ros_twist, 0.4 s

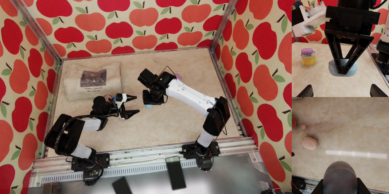R 235 -41 173, 10 23 -97, -2 -97 -24, 41. L 233 30 173, 9 -100 -1, -99 -9 4, 77. Camera -164 3 977, 48 -3 -88, -10 -99 -2

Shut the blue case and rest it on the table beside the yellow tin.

right_twist: {linear: {x: 0.048, y: -0.091, z: -0.042}, angular: {x: -0.13, y: 0.01, z: -0.31}}
right_gripper: {position: 0.030}
left_twist: {linear: {x: 0.001, y: -0.003, z: 0.001}, angular: {x: -0.01, y: 0.01, z: 0.01}}
left_gripper: {position: 0.078}
